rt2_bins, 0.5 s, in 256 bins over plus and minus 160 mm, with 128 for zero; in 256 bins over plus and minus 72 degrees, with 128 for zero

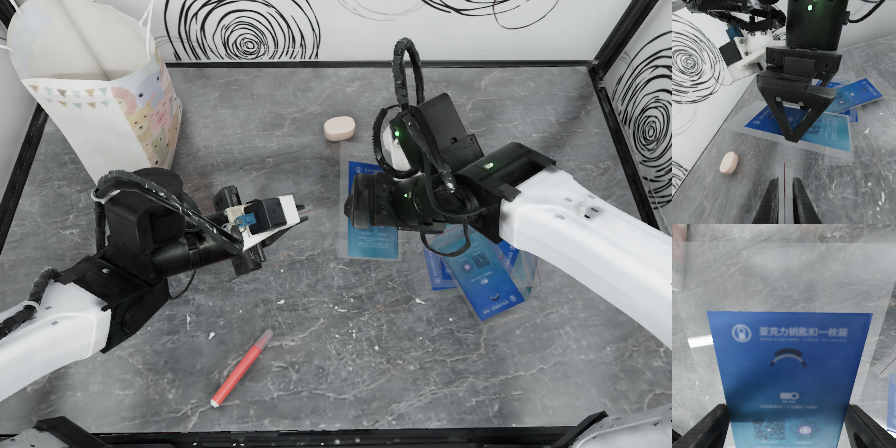R 327 -65 151, 35 40 -85, 13 -92 -38, 79. L 293 45 196, 45 -85 -28, -86 -31 -41, 10. Camera 3 1 721, 47 -1 -88, 0 -100 1

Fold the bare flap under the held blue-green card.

0 84 154 94 118 150 115 78 188 200 187 125 142 170 255
